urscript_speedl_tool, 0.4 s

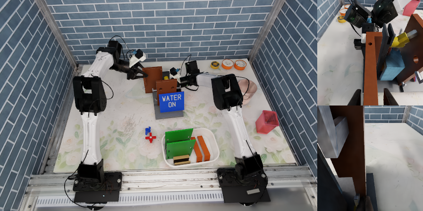R 17 794 682, -96 26 -7, -7 1 100, 0. L -84 671 669, 88 47 5, 8 -4 -100, 32. Camera 836, -2 82 57, 100 2 0

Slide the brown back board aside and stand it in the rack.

speedl(in_tool([0.000, -0.001, 0.000, 0.00, 0.00, 0.00]), a=5) # right
rq_move(255) # right
speedl(in_tool([0.002, 0.002, 0.005, 0.00, 0.00, 0.00]), a=5) # left
rq_move(171) # left
